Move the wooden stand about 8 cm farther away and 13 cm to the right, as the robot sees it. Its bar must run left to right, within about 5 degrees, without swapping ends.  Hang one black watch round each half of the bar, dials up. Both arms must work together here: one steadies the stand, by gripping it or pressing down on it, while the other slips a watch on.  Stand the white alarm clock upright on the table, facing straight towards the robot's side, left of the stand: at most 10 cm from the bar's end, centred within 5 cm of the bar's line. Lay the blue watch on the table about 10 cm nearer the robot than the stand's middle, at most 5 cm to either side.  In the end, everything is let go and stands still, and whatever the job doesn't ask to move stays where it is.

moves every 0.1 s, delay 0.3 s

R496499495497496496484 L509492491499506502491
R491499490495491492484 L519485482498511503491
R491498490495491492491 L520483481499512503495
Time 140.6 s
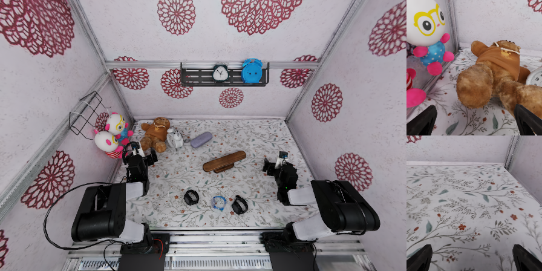C550 R600683359515534593599496485090 L418670366472526592596500529090

R489499489494489491500 L526481480498514504500
R488503487492488490500 L530489479495516505500
R487503485491487489500 L535493476493518506500
R486503484491486488500 L540493476493520506500
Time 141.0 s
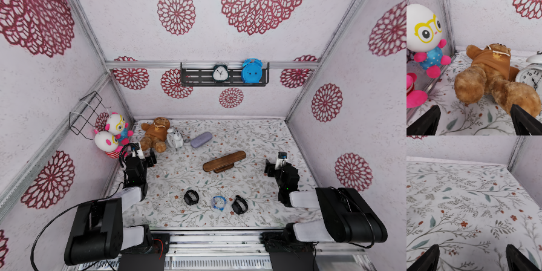C550 R599682357512536593599490491074 L422664362478524595597502523081

R486505483490485487500 L544497478492520506500
R486508483489486488500 L544502479491520506500
R486508482489486488500 L545504480491519507500
R485507482489485488500 L545502482492519507500
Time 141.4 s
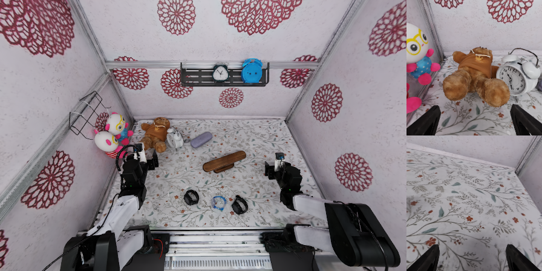C550 R595680353506540592598480503074 L431657356491524597600506507081

R484505483489485488500 L545498485493518507500
R483503484490485488500 L545495488495518507500
R483500485490485488500 L545492490496517507500
R484498486491485488500 L544491491497517506500
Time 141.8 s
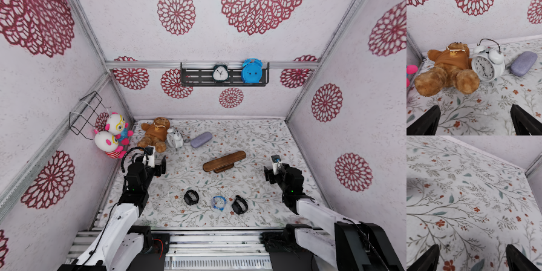C550 R592681348499547588594470516074 L445658349509531595599512487081

R485497486491485488500 L544492493498516506500
R485498485491485488500 L543492496499515506500
R485498484491485488500 L544495497498515507500
R485497484491485488500 L544496499499515507500
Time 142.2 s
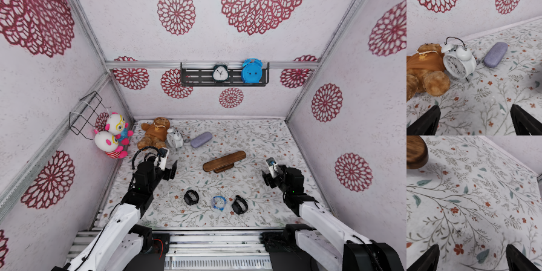C550 R588681344494555583587462532074 L460659346525538589593515467081

R485496484491485488500 L543495501500514507500
R486496483492485488500 L543495502500514506500
R487496482492486488500 L543496503500514506500
R488496482492486488500 L544496505500515506500
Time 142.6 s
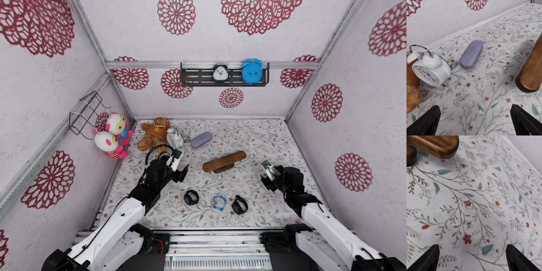C550 R584681339489563577577456546074 L476660343539544581584518450081

R488495483492487488500 L545497505501515505500
R489494483492487487500 L546499506501516505500
R490494482492487487500 L547501505500517505500
R491494482492488487500 L549500507501518504500
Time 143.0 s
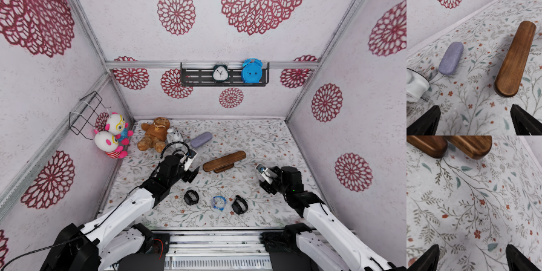C550 R579680334485570570564453561074 L489663344547550573575521437081

R492494482492488487500 L549501508501518504500
R491495481492488487500 L549504508501519504500
R492495481492488487500 L548506509500519504500
R491496480492487486500 L546509511500519504500
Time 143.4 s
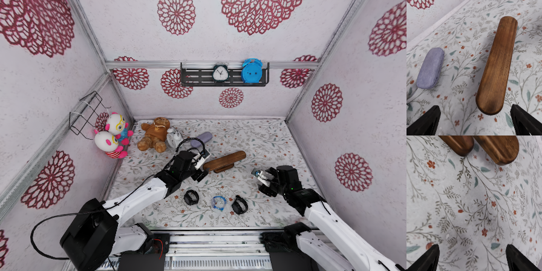C550 R575679329483577562550452572074 L502667346554556563562523425081

R490496479491487485500 L544512511500520504500
R492496482492489487500 L537512508500518504500
R491496480491488486500 L525506503500513502500
R489497478490486484500 L515499498501509501500
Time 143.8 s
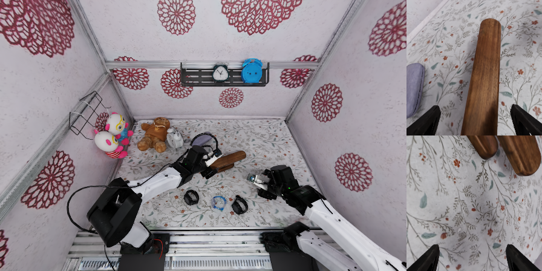C550 R570678324484582554533453582074 L516672350560561552548525416081

R484497475490483482500 L510494497501506499500
R484497474490483481500 L509493498501505499500
R485499473490484481500 L508492499501504499500
R485500474489484481500 L508493499501503499500
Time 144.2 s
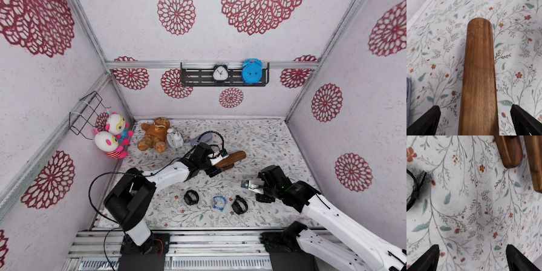C550 R564677318487589545513457589074 L521676352562564545539525411081

R484501475489485481500 L507495499
R483501475490485481500 L504498499
R481502475490485481500
R481502475490484481500
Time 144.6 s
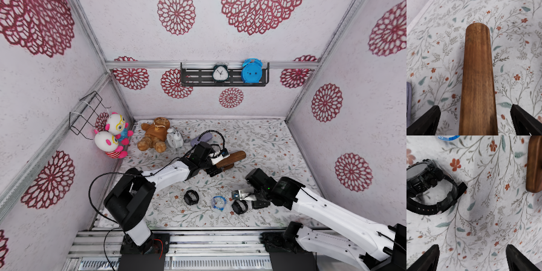C550 R556677311495594533487467593074 L523674351564563544537526411081

R483503478491486482500
R486502480492488484500
R491501483493490485500
R497499487495493488500
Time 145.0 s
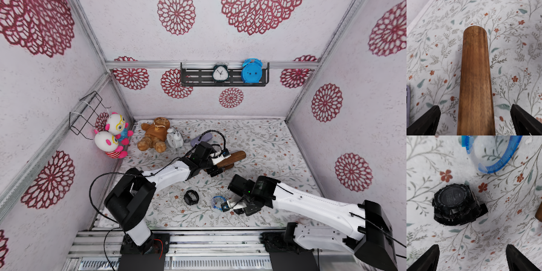C550 R546679304505597524464480591074 L524674351565563543536525410081

R500499489495494490500
R501499490496494491500
R500499490496494491500
R499499490496494491500
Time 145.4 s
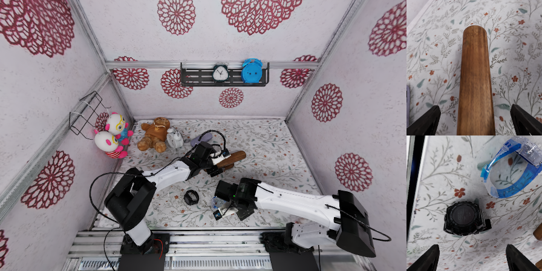C550 R540681300512597519453489588074 L524674351565563543535525410081

R500499491496494492500
R500499491495495492500
R501499491495495492500
R502499491496495492500
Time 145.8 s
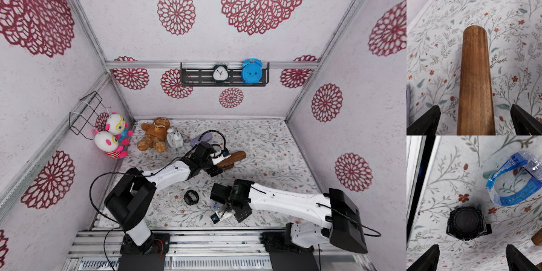C550 R537681298516597518449492585074 L524674351565563543535525410081

R505498492497496493500
R508497493497497494500
R508497495497498494500
R508497496497499495500
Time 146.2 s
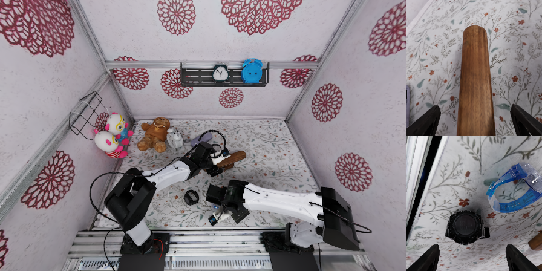C550 R535682297518597517445495584074 L524674351565563543535525410081

R507497496497499495500
R507497496498499495500
R506499497498499496500
R504500497
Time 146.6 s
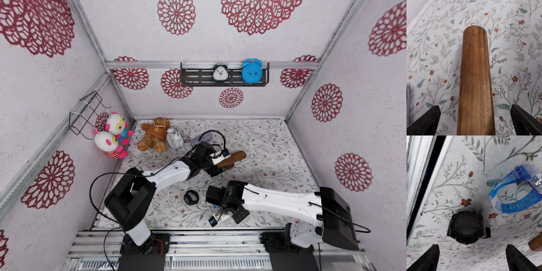C550 R536682297519597517444497583074 L524674351565563543535525410081

R502500498
hold
hold
hold
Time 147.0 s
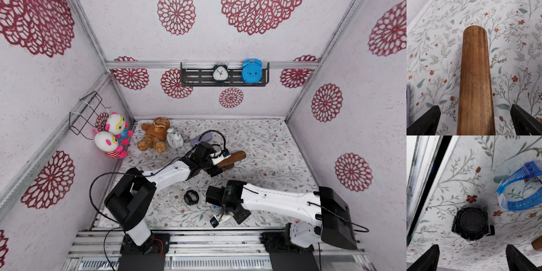C550 R537681296523596515444500583074 L524674351565563543535525410081

hold
R498511501500504501500 L506508505500501500500
R497521502500506501500 L511514508501502499500
R497522502500507501500 L511514508
R500524503501506502500 L512511508
R501521504501505502500 L513504508503501498500
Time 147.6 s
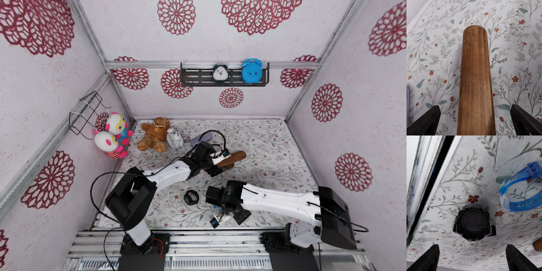C550 R537682296523596515444501583074 L524675352564563543535525410081

R502520504501504502500 L515501509503501497500
R501514504501504502500 L512500505503501498500
R501513505501504502500 L510500503
R502512505501503502500 L509500503
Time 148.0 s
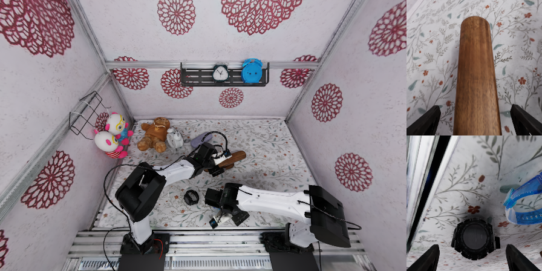C550 R537688295525596513446502584074 L527681354564564542535524410081

R503514505501503502500 L509501505
R504514504501503501500 L509503505
R504514505501503501500 L508503505
R503513505501503501500 L508502504
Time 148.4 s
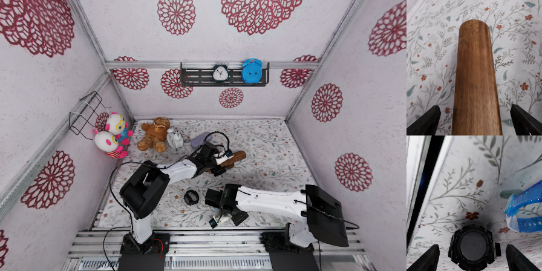C550 R537691296524596513446501584074 L529682355565563542534525409081

R503510504 L507500503
R502507504 L505498502
R502505503 L504498501
R503505503 L503498501
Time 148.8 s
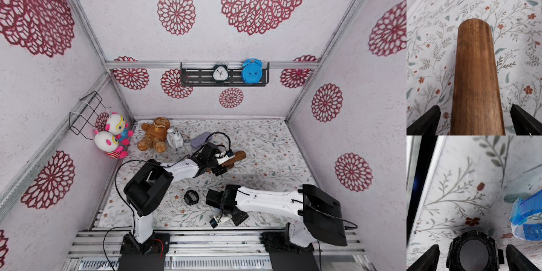C550 R538694296524596513447501585074 L531684356565564542534525409081

R503505503 L503498501
R504505503 L503498501
R503504502 L503499501
R502502502
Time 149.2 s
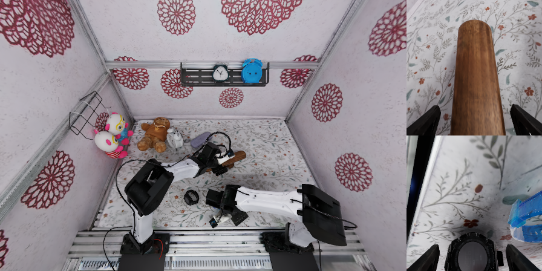C550 R538694297523596513447501585074 L531684357565563542534526410081

hold
hold
hold
hold
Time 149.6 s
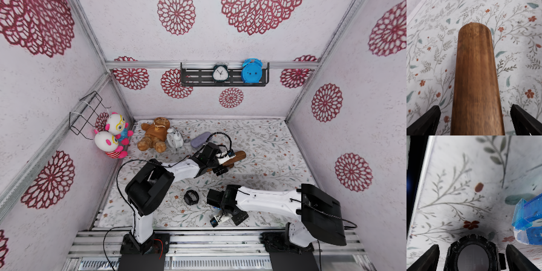C550 R538695297523596513448501585074 L532684357565562543534527410081

hold
R500500499500500500466 L500500500499500500460
R500500499500500500466 L500500500499500500460
R500500499500500500482 L499500499499500500476
R500500500500500500488 L499501499499500500488
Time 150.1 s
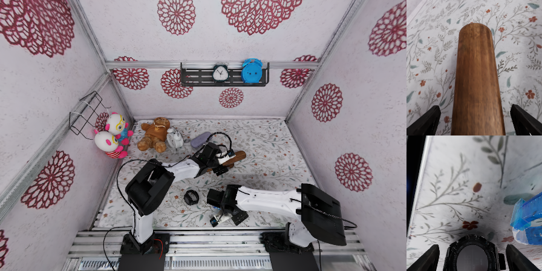C550 R538695297523596513449500586067 L532683357565562543535526410072

R500500500500500500488 L499501499499500500488
R500500500500499500488 L499501499499500500489
R502491502500500502490 L499491499
R505483504500501503490 L499480499
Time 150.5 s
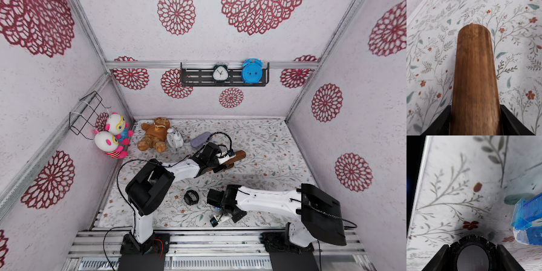C550 R539695297523596513449501586053 L532683357565562543535526410051

R516479512501503508490 L505479502500504500490
R527477518502504512490 L511479505501507500490
R531481519502504512490 L515478507502509498490
R528484520502503515490 L522481510503514497490
R524486522502502517490 L524486511503518497490
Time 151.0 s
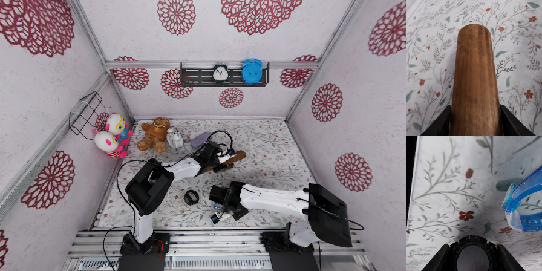C550 R540693299521597513451498587053 L532683357564564542534525409051

R521487521502501517490 L522489512503519498490
R520484522504500518490 L519489511504521497490
R519483523504500520490 L517487509504523497490
R515485519504499518490 L514486506504521497490
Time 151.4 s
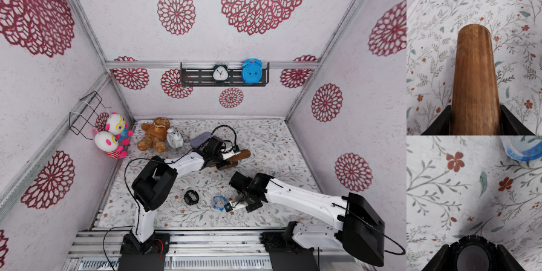C550 R554688306508599513464490593053 L539681360568565534525523406051

R514484521504499519490 L514486504503523496490
R514484523504499521490 L514487502503525496490
R509486519504498518490 L511488500503521496490
R507485522506498520490 L510489498502523497490
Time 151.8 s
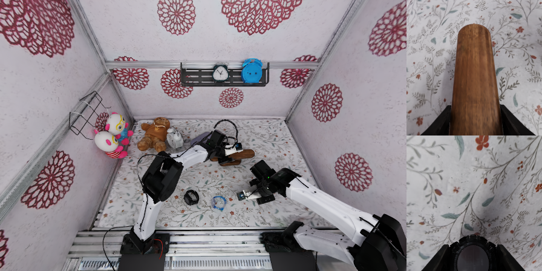C550 R564684313494599516475483595053 L543681364572565522509523403051

R505483525506498522490 L509490495501525497490
R511481533507502526490 L510488497501526496490
R510480538508503527490 L506490494501526496490
R506477542510502528490 L500495490499520497490
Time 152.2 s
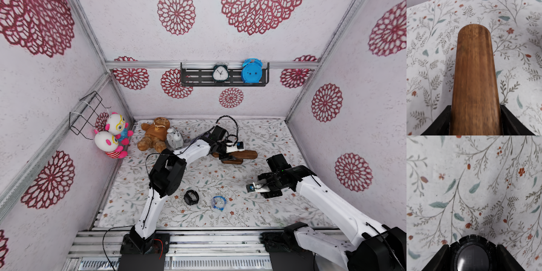C550 R571681318479596517485479597053 L547681366575565510492524403051

R505475544511502528490 L498498488499516497490
R504475545512503528490 L497502487498511497490
R504475543512503527490 L499502490499508496490
R499477533511501521490 L500497494500506495490
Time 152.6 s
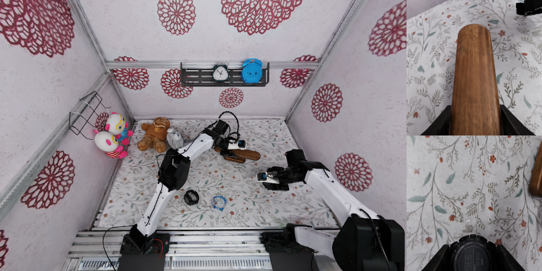C550 R579680327460589521502478598053 L550681368576565497474526407051

R499478531511501519490 L500500495499505495490
R499478529510502518490 L500503495499505495490
R502480529509503517490 L500505495499505495490
R502481524509502514490 L500505495499505496490
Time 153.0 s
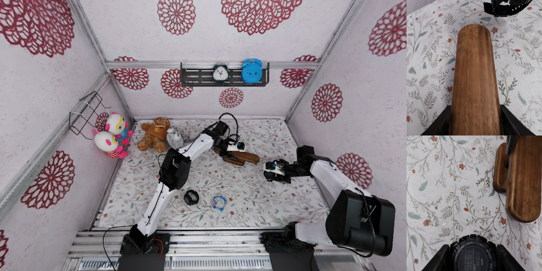C550 R582678337444578528515476596053 L549683366575566493470525408051

R500481522508502513490 L499505495498504496490
R500482520508502512490 L498505495498504497490
R501483520507502511490 L498504495498504497490
R501484519507502511490 L498504495498503498490
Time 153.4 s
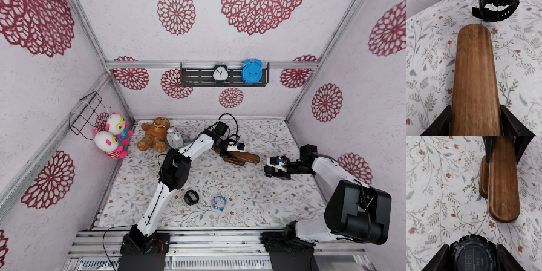C550 R584676342436569533522476594053 L550683366576565493470526408051

R501483518507502511490 L498504495498503498490
R501483518506502510490 L498504495498503498490
R501484516506502509490 L498504495498502499490
R500484514506501507490 L499503496
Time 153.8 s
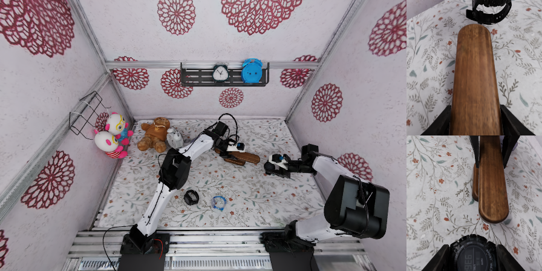C550 R585676345432563536527476593053 L550683366577564493469527409051

R499486511506500506490 L499503496
R499486510505500505490 L499503496
R499487509505500504490 L499503497
R499487509505500504490 L499503497
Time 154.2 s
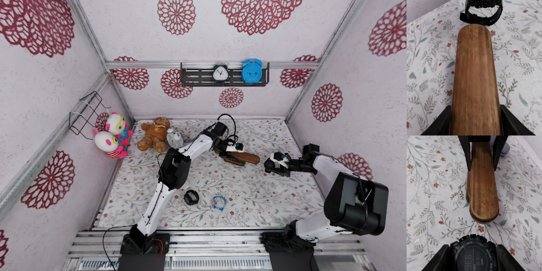C550 R585675347429560538530477592053 L550683366578562491468527409051

R499489507505499503490 L499503497
R500493505503499502490 L499503497
R500496502 L499502497
L499502498
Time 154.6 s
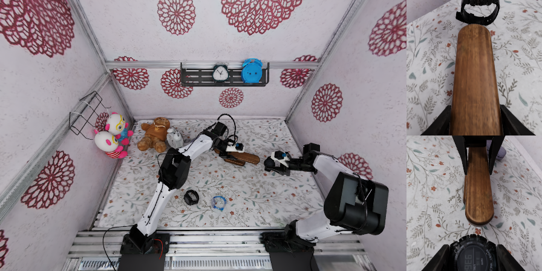C550 R585673349428557540531475592053 L550683366578562491468527409051

L498503498
L498502498
L498502498
L498502499
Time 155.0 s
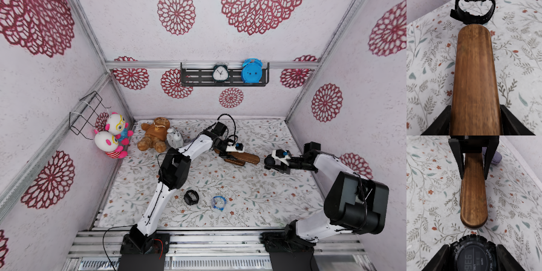C550 R585671350427555541532474591053 L550683366578562491468527409051

L498502499
L499502500
L499502499
L498502500
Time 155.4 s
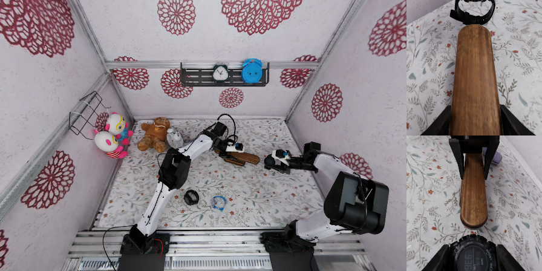C550 R585671350427555541531473591053 L550683366578561490468527409051

L498502500
L498502500
L499502499
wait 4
R494501503501501499490 L499502500
R488501506 L500501500
R484503507501502499490
R481504508
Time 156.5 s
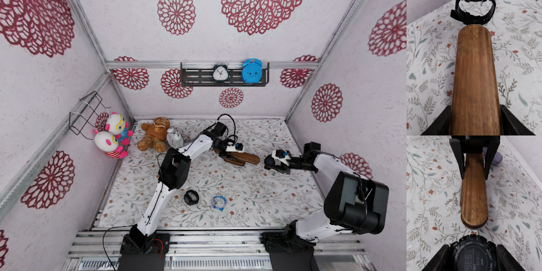C550 R585671350427555541531474591053 L550683366578561491468528409051

R482504508502502498490
R483503511503502498490
R480502511503502498490
R477500512503502499490
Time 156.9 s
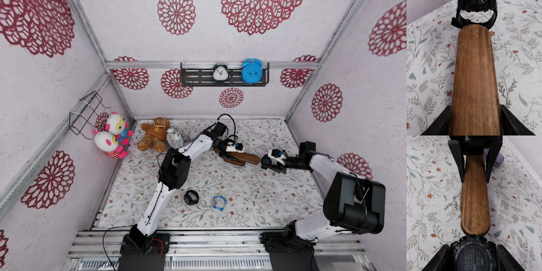C550 R581673351427555540531475592053 L550683366578561491468527409051

R477499512503502499490
R480497512503503499490
R483497510503503499490 L501502501
R487498508502503499490 L501502501
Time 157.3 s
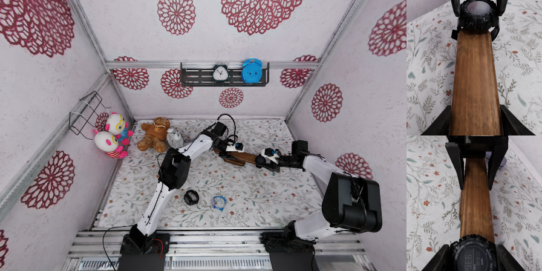C550 R574674354427555540531475592053 L550683366578562490468526409051

R490499507502503499490 L501502501
R491500506503502499490 L501501501
R491501506503502499490 L501501501
R491502506503501499490 L501501501
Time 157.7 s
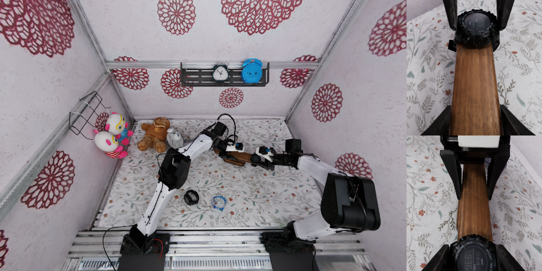C550 R569674356427555540531474592053 L549683366578562490469525408051

R491503506 L501501501
R493503505 L501501502
R495504504 L501501501
R497505503 L501501501
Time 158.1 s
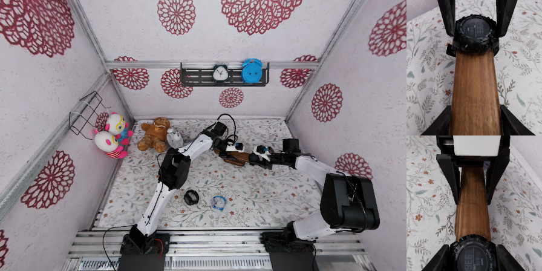C550 R566674358427555541532474591053 L549683366578562490469525408051

R498505502 L501501502
R497505501 L501501502
R497505501
R498504501
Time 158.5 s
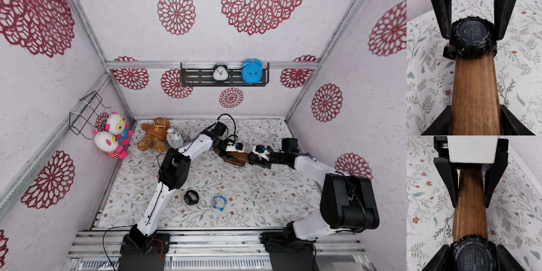C550 R566674359428555542532473591053 L549683366578562490468525409051

R499502502
hold
hold
hold
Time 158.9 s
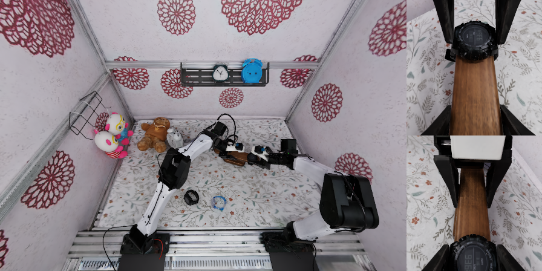C550 R565675358428555542532472591053 L549683366578562490468525409051

hold
hold
R501499500500500500528 L500499500500500500530
R501498500500500500528 L500497500500500500530
R506487494500500500520 L495482499500501499521
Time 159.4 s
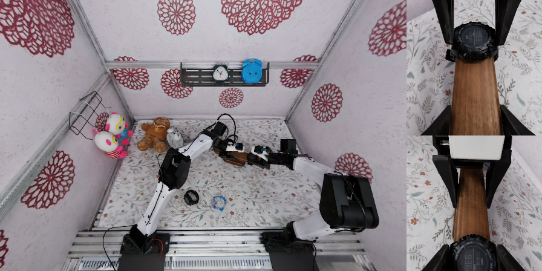C550 R565675359428555543532472590053 L549683366578562490468525409051

R511476488 L489468497
R511470485498501497500 L484456497501501496500
R509466486498501495500 L482443497502501495500
R499479493495503488500 L478431499504500493500
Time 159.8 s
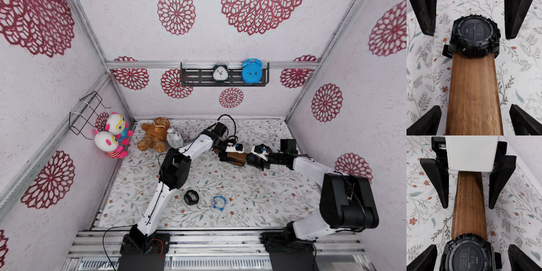C550 R565675359428555543532472590080 L548685365575565489467523408079

R497493494494503490500 L484431502506500492500
R492505497491504486500 L484426502507500491500
R492508500490507484500 L479435494503497493500
R491507504490508481500 L470442487500493496500
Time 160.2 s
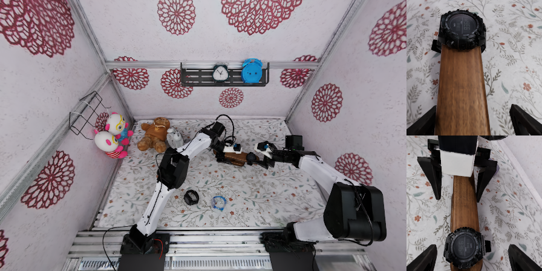C550 R567667358433559544532469590080 L543683363572568486467517407080

R495507505491508483500 L469446486500492496500
R499510503490509485500 L468448486500489496500
R499510502489510486500 L469452486500487496500
R497507502490509486500 L467458484500486496500
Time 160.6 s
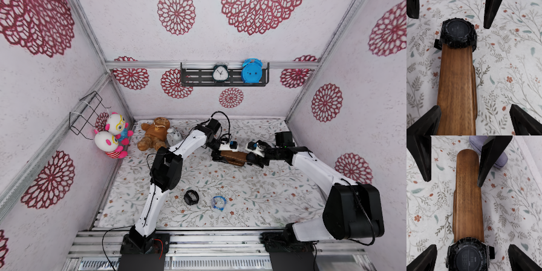C550 R562669358442569542529469591080 L537677360571569486468513406080

R499504501492507490500 L468459485501485496500
R504501498494506494500 L469459485503484495500
R507500496496504497500 L470461485503484495500
R506499496497503498500 L472465483504483495500
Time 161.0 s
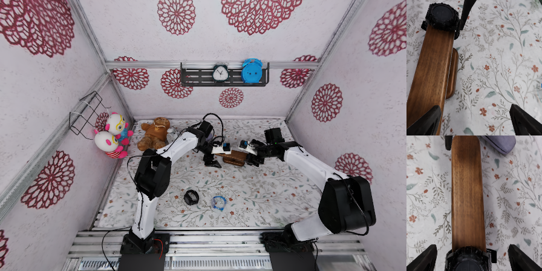C550 R558672361456580540530471591080 L524674351567573488479502402080

R504498496497502499500 L473468483504482495500
R504498496497501499500 L475471483505482495500
R503497497 L477474483505481494500
R501496498 L478477483506481494500
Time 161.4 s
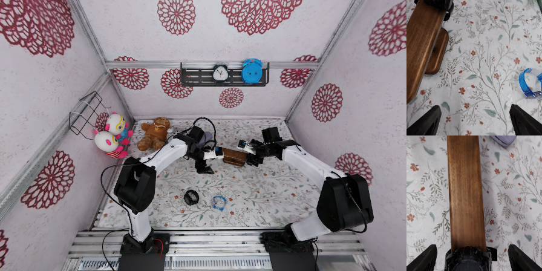C550 R559673361460583540532472590080 L513672341564577493494496400080

R500498499 L479479484506481494500
L480482485507481494500
L481484484507480494500
R500498501 L482487484507481494500
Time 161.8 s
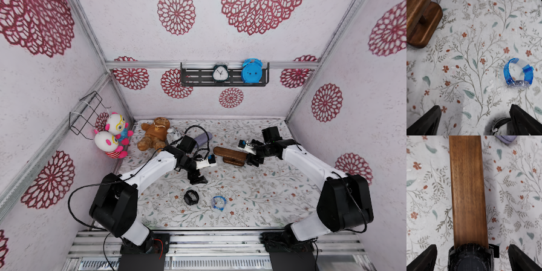C550 R559672360461584538533474591080 L503674330560580501510493401080

R500498501 L482488484508481494500
R500498501 L484489484508481494500
L484491484508482494500
L483492484508481494500
